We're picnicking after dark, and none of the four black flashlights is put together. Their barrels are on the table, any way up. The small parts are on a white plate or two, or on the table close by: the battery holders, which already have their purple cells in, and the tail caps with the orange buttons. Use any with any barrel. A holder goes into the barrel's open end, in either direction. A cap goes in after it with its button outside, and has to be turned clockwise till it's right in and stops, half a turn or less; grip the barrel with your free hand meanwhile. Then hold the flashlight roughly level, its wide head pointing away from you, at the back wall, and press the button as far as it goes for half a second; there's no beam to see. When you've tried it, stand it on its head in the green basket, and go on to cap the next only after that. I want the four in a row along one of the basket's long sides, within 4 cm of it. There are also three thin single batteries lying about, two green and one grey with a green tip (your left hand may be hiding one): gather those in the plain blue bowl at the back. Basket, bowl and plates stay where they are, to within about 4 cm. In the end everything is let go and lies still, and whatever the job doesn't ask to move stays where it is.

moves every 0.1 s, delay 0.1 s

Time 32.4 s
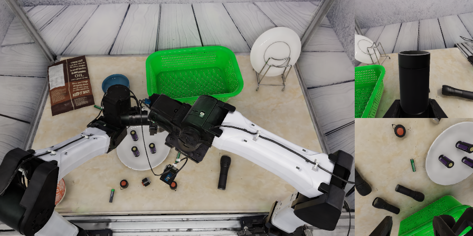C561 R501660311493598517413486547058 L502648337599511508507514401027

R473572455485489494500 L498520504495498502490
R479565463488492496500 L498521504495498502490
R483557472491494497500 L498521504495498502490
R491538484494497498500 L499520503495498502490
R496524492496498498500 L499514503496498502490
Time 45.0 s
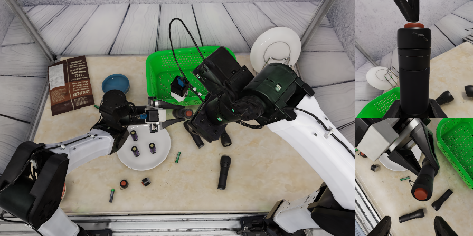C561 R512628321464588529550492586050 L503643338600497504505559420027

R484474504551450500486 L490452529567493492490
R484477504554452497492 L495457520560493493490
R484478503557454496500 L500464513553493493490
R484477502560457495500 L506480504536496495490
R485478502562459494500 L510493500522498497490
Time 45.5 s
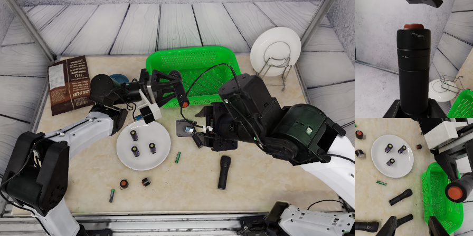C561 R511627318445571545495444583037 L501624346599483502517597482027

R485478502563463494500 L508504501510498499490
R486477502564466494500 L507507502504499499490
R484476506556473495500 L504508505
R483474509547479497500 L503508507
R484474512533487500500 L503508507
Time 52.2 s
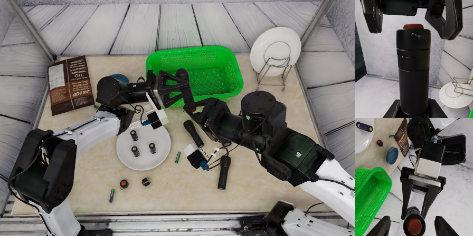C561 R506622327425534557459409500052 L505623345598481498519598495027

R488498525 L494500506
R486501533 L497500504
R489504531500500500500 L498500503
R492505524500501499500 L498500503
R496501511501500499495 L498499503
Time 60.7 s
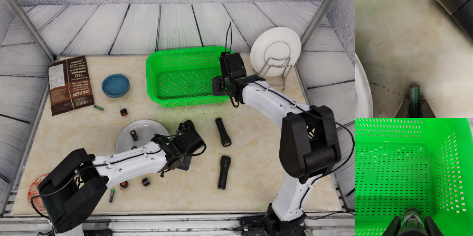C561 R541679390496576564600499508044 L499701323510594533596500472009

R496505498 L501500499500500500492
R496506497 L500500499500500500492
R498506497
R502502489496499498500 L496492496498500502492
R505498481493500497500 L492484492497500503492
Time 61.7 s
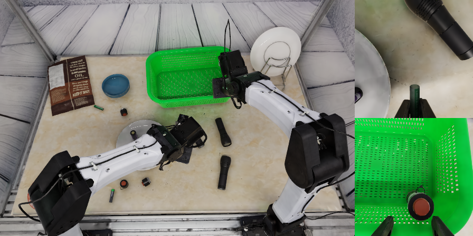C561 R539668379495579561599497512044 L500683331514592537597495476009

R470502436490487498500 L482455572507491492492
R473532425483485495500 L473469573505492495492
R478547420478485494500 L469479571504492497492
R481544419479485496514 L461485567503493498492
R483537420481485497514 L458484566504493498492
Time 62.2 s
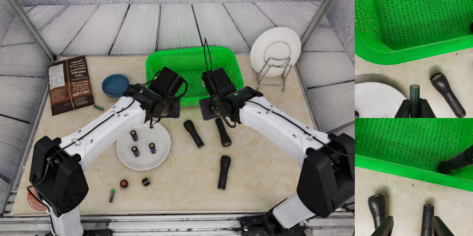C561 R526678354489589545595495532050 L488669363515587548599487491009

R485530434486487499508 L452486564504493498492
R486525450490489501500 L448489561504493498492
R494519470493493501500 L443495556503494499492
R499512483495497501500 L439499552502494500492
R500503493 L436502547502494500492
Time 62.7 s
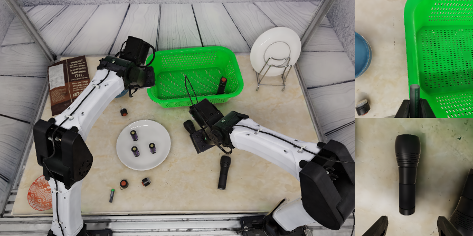C561 R521690335487594530589498545058 L464667390510583554599485505009

R499499496 L433505544502494500492
R500499495 L436507536502495500492
R501499494 L441507531502496500492
R501500494 L461505519
R501500494 L480501512501501500492
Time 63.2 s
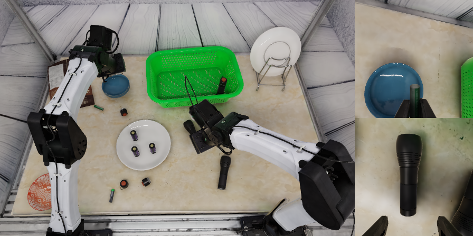C561 R521690335486594531589498545058 L438670404503583556598485517009

R502499495 L496497505
R502499496 L506495503501503499492
R502498497 L507495502
R502498497 L507496502
R502498498 L506496503
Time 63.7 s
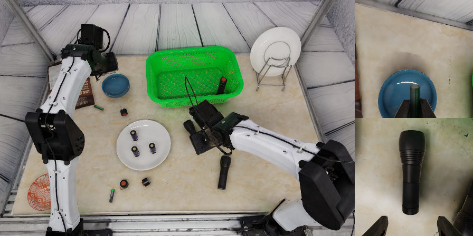C561 R521690334485595529589500546058 L433671406503583556597485517009

R502499499 L506497503
L506498502
L505499501
L503500500
hold
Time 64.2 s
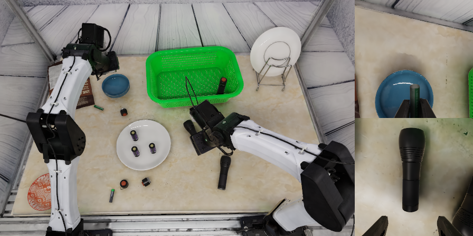C561 R521690334485595529589500546058 L434670406504582557598485516009

hold
hold
R493507509503501502500 L500514500499500500491
R485514517505501504500 L500528501497499501491
R486524517504501503500 L501546496493500501491
R489533513501501501500 L502555492490500501491
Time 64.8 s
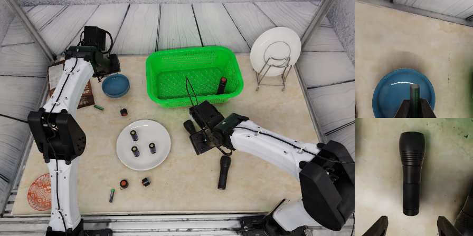C561 R519692336484594531589501545058 L434676406504584554598486516009

R494530507499500499500 L502555491490500501491
R496523505 L501551492490499501491
R496514505 L500534496494499501491
R497510504501500500500 L500520498497499500491
R497509504500500499492 L500508500499499500514
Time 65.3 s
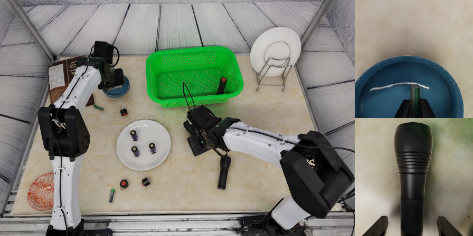C561 R519699336485594530589500545058 L435693402503590543598489517009

R497508504500500499492 L500504500500499500513
R497507504500500499495 L500503500500499500511
R497505504 L500503500
R497505504 L500504499
R497504504 L500504499
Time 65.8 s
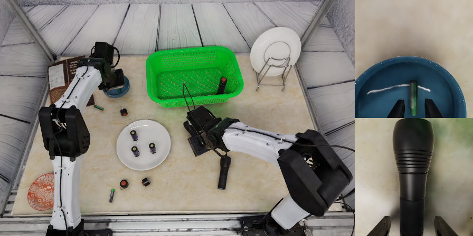C561 R519701336486595529589500545051 L435694403503590543598489517021

R497501504501500500491 L500504499
R497498504502500501491 L500502499
R498498503
R498498503
R499498502
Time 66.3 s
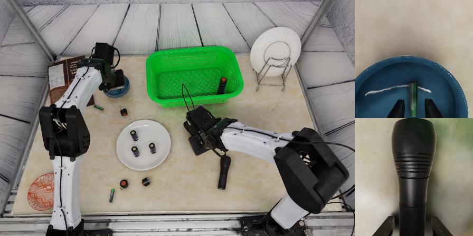C561 R519702337485594529589500545042 L435695403503590543598489517021

hold
R499499500500500500492 L500491500502500500500
R500500500500500500492 L500481502504500500500
R500500499500500500462 L500456503508500499500
R500500499499500500466 L500427506514500499500
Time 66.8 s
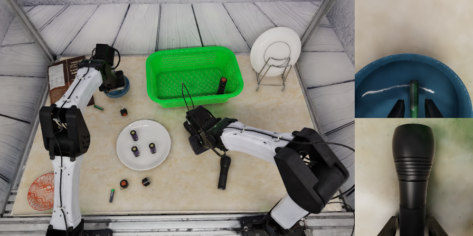C561 R518701337485594530590500545027 L435696402503591542598489517021

R500500499499500500474 L508413505519508500500
R500500499500500500474 L515406503522516500500
R504492494497500498474 L528424497524532504500
R508485490495500496490 L538447494525545507500
R505462491497500498490 L543466488528553511500
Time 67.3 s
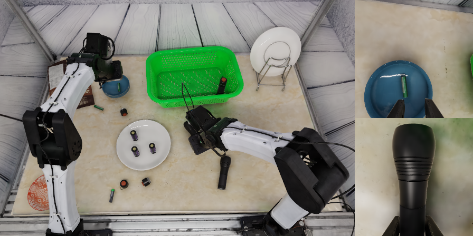C561 R519700336487595528590499545027 L440675400513582556599488494021

R500441495500500502490 L545470488533558512500
R488423500500501509490 L543463485540559513540
R478415502498501514490 L543451486547559513540
R477424495493501514490 L544444481553557513528
R480436485489501512490 L546442478556556512508
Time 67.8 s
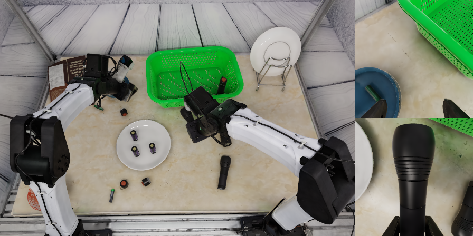C561 R512674340477593530590508544027 L454679388544568558574510433064

R490461480488500507490 L548444470559554512500
R496480480489500504490 L550446465560552511500
R501497482491499501490 L551447457562550510500
R502502487493499500490 L552446453564549508500
R500500492496499501490 L552446446566547506500
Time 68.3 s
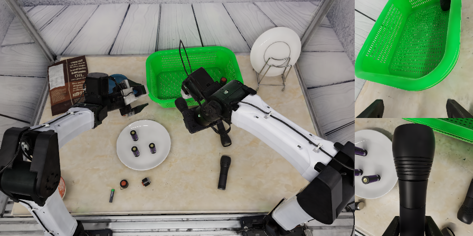C561 R510663337473594523589516542027 L471674371574542552521559422067

R498499495497499501490 L551446440567545504500
R497498497 L550448436566542502500
R497498498 L548450436565540500500
R497497498 L543455449554532498500
R498498499 L537462461543525497500
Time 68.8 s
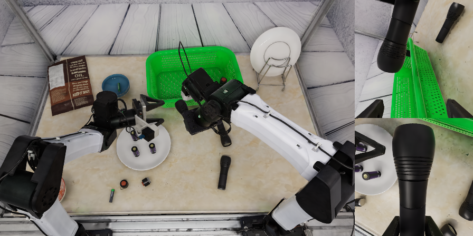C561 R510663336472594520589517542027 L490667348595518527490595472067

R499498499 L522468477530515497500
L509476488519508497500
L501483495512504498500
L499486497508502498500
L498488497506502499500
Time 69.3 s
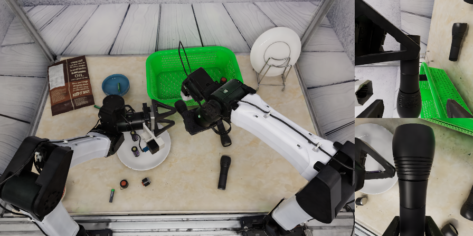C561 R509663335472594519589518542027 L496661343598510518490599494067

L498489498504501499500
L499490498503501499500
L499491498
L499492499
L499495499
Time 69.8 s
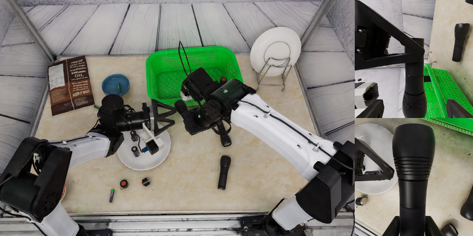C561 R509663335472594519589518542027 L496659342598509517491600498067

hold
hold
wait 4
L509501507501496500500
L519501512502493499500
L528504511501494499500
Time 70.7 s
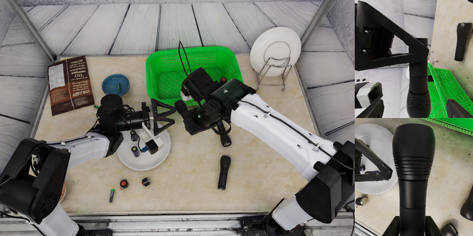C561 R509663335472594519589518542027 L497658343598508519492600500067

L536508508498497499500
L528510508496498500489
L518509507496498500489
L509506507497498500483
L506506507497498500489
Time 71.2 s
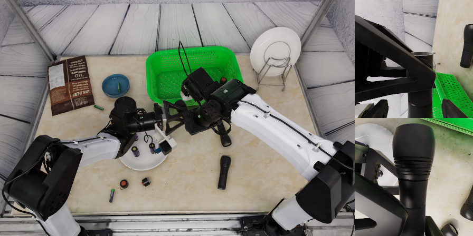C561 R509663335472594519589518542027 L505659342598508520492600499052

L506506507498499500494
L506506506
L506506506
L506506506
L505505504498499500488
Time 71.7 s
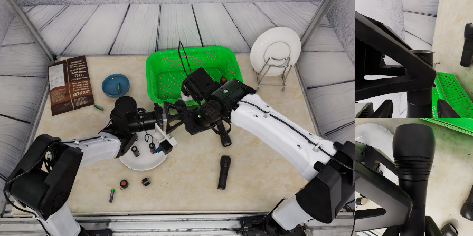C561 R509663335472594520589518542027 L506660344598508520492600498047

L503503502499499500488
L501500501500500500494
hold
hold
hold
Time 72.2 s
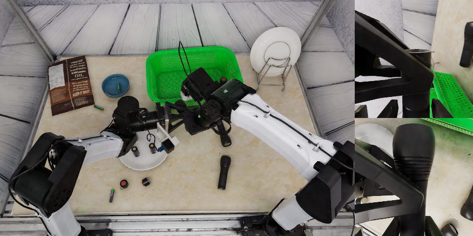C561 R509663335472594520589518542027 L507660344597508521492600498036

L500501500499500500464
L500501500499500500464
L500500499500500500472
L500500500500500500473
L500500499500500500473
R500500500500500500523
R500500500500500500523
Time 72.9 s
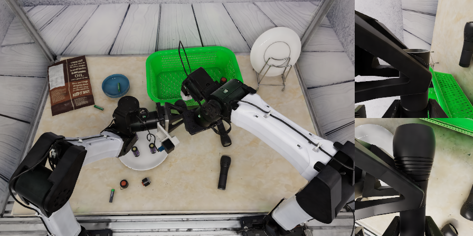C561 R509663335472594520589518542028 L507661344597508521492600497028

R500500500500500500520
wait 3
R506496494498500499500
R512492488496500497500
R512481488496502498500 L495499505497498499490
R511472490496503500500 L491498510493495499490
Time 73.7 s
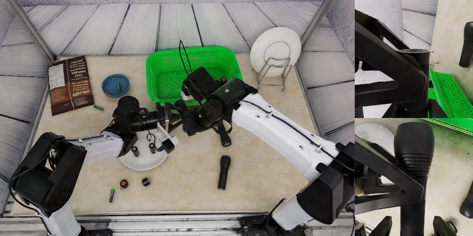C561 R510660334472594519589518542048 L507661344597508521492600497028

R500481494489513505500 L477494524481488495490
R491496495481522508500 L464489538469481491490
R480518495469533510500 L454482545458476485490
R471535497459540509500 L453475545452473481490
R465546498452546508500 L458467538451474475490
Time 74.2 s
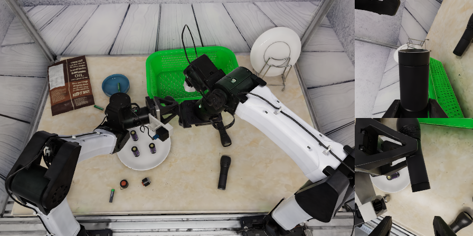C561 R505653334464592514592533521048 L497663354593512535502593463028

R463548497450549506500 L461461533451474471490
R463545495450550504500 L457463532452473468490
R462542495449550502500 L453468533453472467490
R461539497451547501500 L455474530461474471490
R460539498453544501500 L460477526469477475490
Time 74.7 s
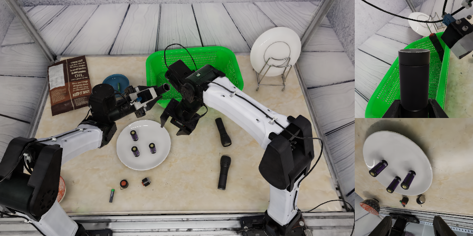C561 R490668334456589485580531449048 L481657367580515558546548425028

R469537493461535498500 L474478516482485483490
R476535488468526497500 L485477509492491489490
R485525488478515497500 L492475505500495494490
R493518490485508497500 L495472503504497496490
R499516493489505497500 L496472503506498498490
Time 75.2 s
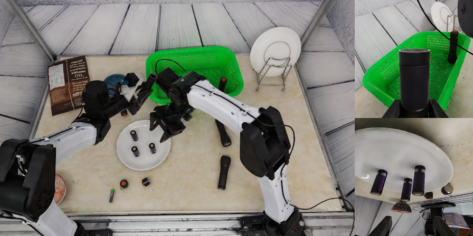C561 R479677333447580471555507417048 L474658371572520566564518425028

R502516495492503497500 L496471502507499498490
R503517495493502497500 L497474503507499499490
R503517495493501496500 L497482502505499499490
R504517495494500496500 L498493501
R504514495495500497500 L499500501
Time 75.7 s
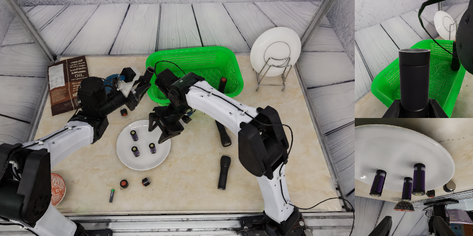C561 R478679333447579469553503415048 L473650372572515568565521427028

R504506497
R503500497
R502498499
R502498500
R502498500 L500502500
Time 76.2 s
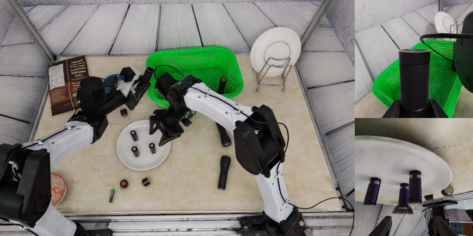C561 R479681332448579467554500416048 L473650372571514569565522427028

R502498499 L500503500
R501498499 L500503500
R501498499 L500503500
R500497500 L500504500
R500497500 L500503500
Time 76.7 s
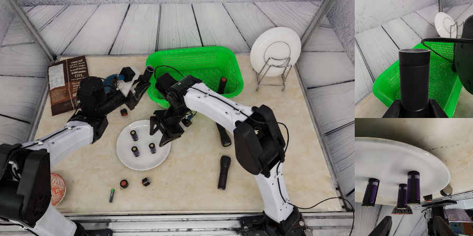C561 R479682332449579467553499416048 L473650372571514569565522428028

R500497500 L500504500
R500498501 L500503500
R500498501 L500504500
R500498500 L500503500
R500498500 L500503500
R500498500 L500503500
R499497501 L500503500
R499497501 L500503500
R489505501503500502500 L501503500
R480512502505499504500 L500503500
R478522497504499504500 L500503500
R477529491502499502500 L500503500
R484528489500500499500 L500502500
R489524492499500498500 L501502500
R493519497499501498491
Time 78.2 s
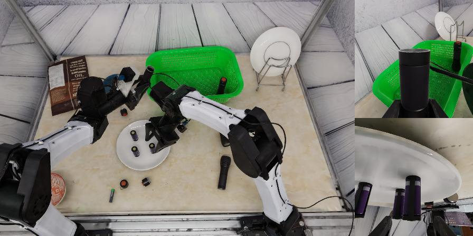C561 R474687328448579467555501416048 L473650372571514569565522427028

R496517500499501498491
R497516500499501498490
R498516500499500498494
R498516499
R498515499
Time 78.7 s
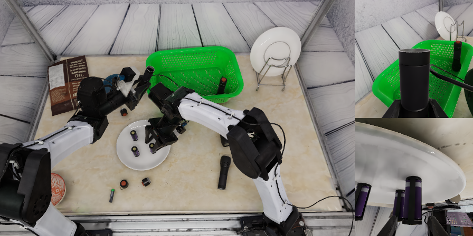C561 R474688328447578468554502416035 L473650372571514569565522428028

R498515499
R499513499
R500508499499500498495
R500502500500500499495
hold
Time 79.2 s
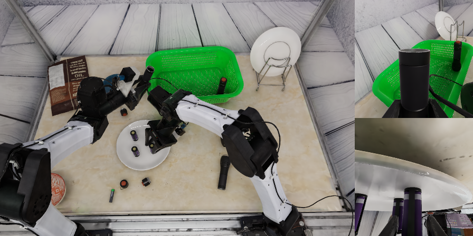C561 R473692328449579466554499416031 L473650372571514569565522428028

hold
hold
hold
R500499500500500500470
R500499500500500500470
R500499501500500500480
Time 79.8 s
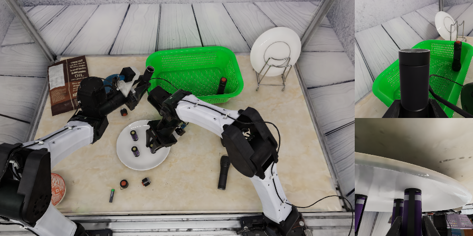C561 R473692328449579466554499416021 L473650372571514569565522428028

R499498501500500501480
R499498501501500501480
R503489497499500499490
R507480493496500497490
R505460495498500499490 L501496499501501500490
R502443498501500501490 L502492499503502500490
R503436507509498507490 L508470498510505501490
R507432513515495511490 L515449496516508501490
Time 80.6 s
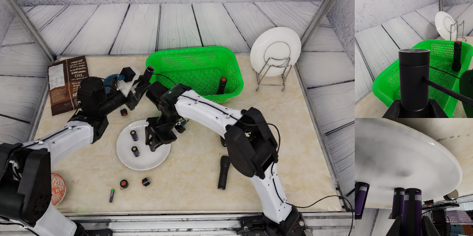C561 R473683328450579466554499416021 L473650372571514568565522427028

R520423519526490516490 L522422489525512501490
R530416526535485519490 L527402482530515501490
R541410525542480521490 L533402464530520501490
R547410518547476520490 L536406451528523501490
R547419500549469517490 L538447442513526501490
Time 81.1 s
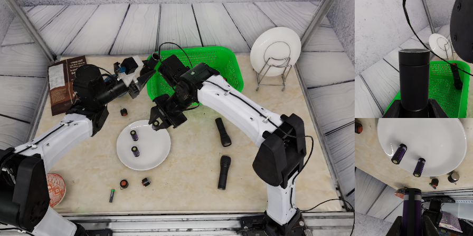C561 R483653336436576488562541433021 L482625368582497557553543427028

R544426486550464514490 L538485439499529502490
R538438472549458512490 L534529443483527503490
R533447462549454511490 L529558447472525505490
R527460453546449510490 L526573448465523505490
R522468448545447509490 L526571448463521505490
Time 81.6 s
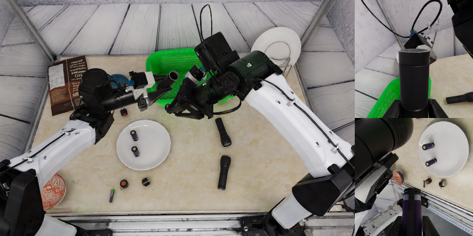C561 R497630327429570498570571500021 L494634348595506529526532409028

R517477450544445509490 L527563447466521504490
R514484451543444508490 L528559447468521504490
R511491457544444506490 L522540458476517503490
R509494460545444505490 L515523469483513501490
R510496471547445504490 L507507482490508500490
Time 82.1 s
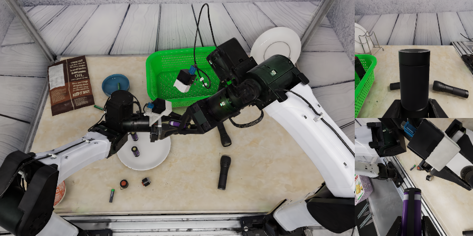C561 R501627313431571486548559565021 L503654333598517506506501400028

R512497481549447503490 L502502488494505499490
R514498494552448500490 L501501491496504500490
R515500503553450497490 L501501492497504500490
R517501514553452492490 L501500492497504500490
R519503523553454488490 L501500493497504500490
